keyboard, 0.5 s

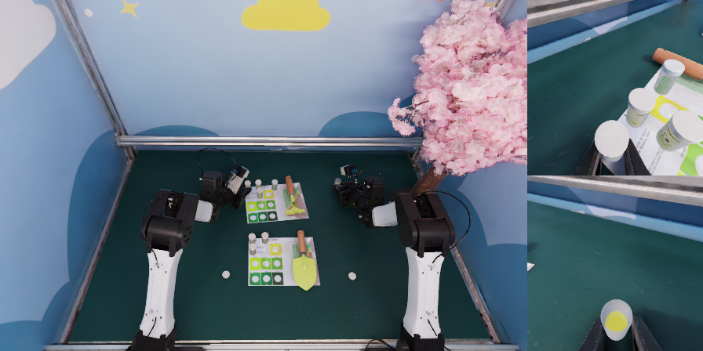R 291 879 697, -37 41 83, 91 0 41, 25. L -51 877 679, 62 42 66, 73 0 -69, 21. Camera 895, 1 76 65, 100 -1 0

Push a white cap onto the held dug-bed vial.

R> x16 L> a8 r6 s12 z13
